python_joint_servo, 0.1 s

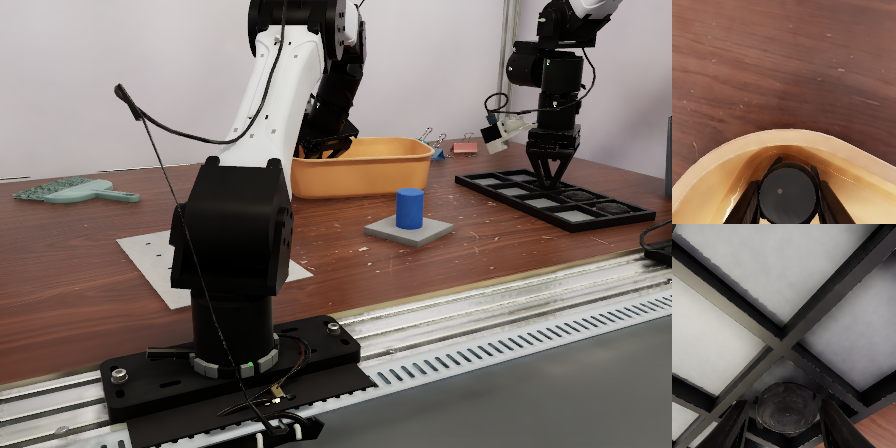R joints 1 99 59 -50 1 -38, 289 -301 17, -1 -1 -100, 61 -79 0, 49. L joints -35 147 131 -52 -22 -46, 506 25 32, 49 12 -86, 25 -97 1, 38. Camera -429 419 266, 86 -41 -32, -43 -90 0
right.servo_j([0.014, 1.734, 1.034, -0.867, 0.022, -0.671])
right.gripper.move(0.049)
left.servo_j([-0.606, 2.564, 2.278, -0.910, -0.378, -0.800])
left.gripper.move(0.038)

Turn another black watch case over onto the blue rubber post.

right.servo_j([0.013, 1.763, 1.042, -0.871, 0.019, -0.672])
right.gripper.move(0.048)
left.servo_j([-0.614, 2.595, 2.287, -0.921, -0.383, -0.807])
left.gripper.move(0.031)
